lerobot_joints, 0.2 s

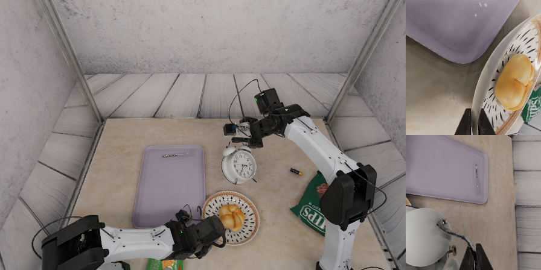R joints 22 113 111 -57 -27 -75, 421 -55 226, 26 60 -76, 91 11 40, 5. L joints -68 80 34 -13 -13 -109, 154 31 45, 41 -39 -83, 57 -60 56, 7. Camera -135 66 879, 66 -1 -75, -1 -100 0
{"right_j1.pos": 22.3, "right_j2.pos": 112.7, "right_j3.pos": 111.2, "right_j4.pos": -57.5, "right_j5.pos": -27.0, "right_j6.pos": -74.8, "right_grip.pos": 6, "left_j1.pos": -68.1, "left_j2.pos": 80.2, "left_j3.pos": 34.4, "left_j4.pos": -12.9, "left_j5.pos": -13.1, "left_j6.pos": -108.8, "left_grip.pos": 8}

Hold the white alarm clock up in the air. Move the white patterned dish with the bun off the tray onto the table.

{"right_j1.pos": 22.2, "right_j2.pos": 111.9, "right_j3.pos": 111.4, "right_j4.pos": -56.2, "right_j5.pos": -28.5, "right_j6.pos": -74.6, "right_grip.pos": 0, "left_j1.pos": -68.1, "left_j2.pos": 84.0, "left_j3.pos": 32.1, "left_j4.pos": 0.4, "left_j5.pos": -14.5, "left_j6.pos": -108.1, "left_grip.pos": 0}
